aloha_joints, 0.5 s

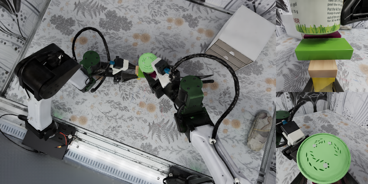R joints 33 92 45 22 -25 -11, 338 -4 151, 46 80 -37, 87 -50 0, 52. L joints -19 127 35 84 56 6, 333 51 59, 26 -96 -11, -96 -27 0, 29. Camera 159 -21 768, 14 6 -99, 35 -94 0
[-0.326, 2.220, 0.604, 1.461, 0.973, 0.105, 0.31, 0.571, 1.607, 0.782, 0.390, -0.442, -0.188, 0.56]

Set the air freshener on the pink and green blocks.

[-0.325, 2.229, 0.606, 1.469, 0.973, 0.105, 0.25, 0.571, 1.624, 0.733, 0.456, -0.442, -0.190, 0.41]
